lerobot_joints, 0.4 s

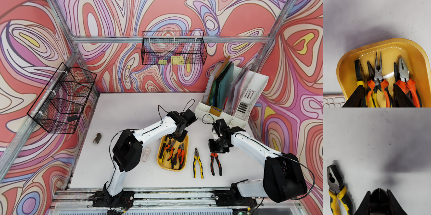R joints 14 80 47 -50 -4 17, 232 -236 49, 10 8 -99, -5 -99 -9, 24. L joints -52 118 102 -64 -11 -21, 299 -20 102, 26 -3 -97, -47 -87 -10, 41. Camera -120 59 885, 63 0 -78, -1 -100 -1
{"right_j1.pos": 14.3, "right_j2.pos": 80.4, "right_j3.pos": 46.7, "right_j4.pos": -50.1, "right_j5.pos": -3.6, "right_j6.pos": 17.1, "right_grip.pos": 26, "left_j1.pos": -51.7, "left_j2.pos": 117.9, "left_j3.pos": 102.1, "left_j4.pos": -63.5, "left_j5.pos": -10.7, "left_j6.pos": -20.6, "left_grip.pos": 46}

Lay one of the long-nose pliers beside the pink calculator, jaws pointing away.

{"right_j1.pos": 14.2, "right_j2.pos": 78.0, "right_j3.pos": 46.7, "right_j4.pos": -48.9, "right_j5.pos": -5.2, "right_j6.pos": 15.5, "right_grip.pos": 0, "left_j1.pos": -52.0, "left_j2.pos": 119.2, "left_j3.pos": 103.8, "left_j4.pos": -68.8, "left_j5.pos": -9.5, "left_j6.pos": -21.4, "left_grip.pos": 45}
